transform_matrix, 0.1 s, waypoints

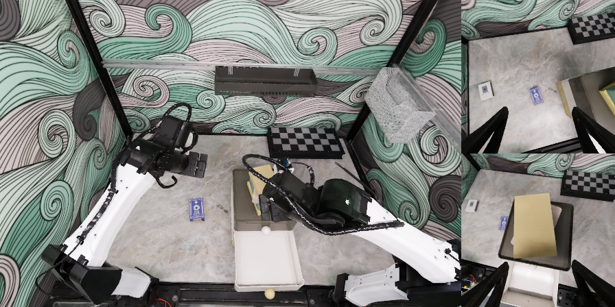R 191 -79 306, 61 16 -77, 23 -97 -2, 92. L 311 181 305, 58 -16 -80, -20 -98 4, 91. Camera -144 60 877, 66 -1 -75, 2 -100 2
right matrix: 0.757 0.229 0.612 0.191 0.163 -0.973 0.164 -0.079 0.633 -0.024 -0.774 0.306; gripper: 0.092
left matrix: 0.791 -0.203 0.578 0.311 -0.137 -0.978 -0.156 0.181 0.597 0.045 -0.801 0.305; gripper: 0.091

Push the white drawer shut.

right matrix: 0.744 0.195 0.639 0.162 0.112 -0.979 0.169 -0.088 0.659 -0.054 -0.750 0.314; gripper: 0.088
left matrix: 0.789 -0.203 0.580 0.311 -0.136 -0.978 -0.157 0.181 0.599 0.045 -0.799 0.305; gripper: 0.092
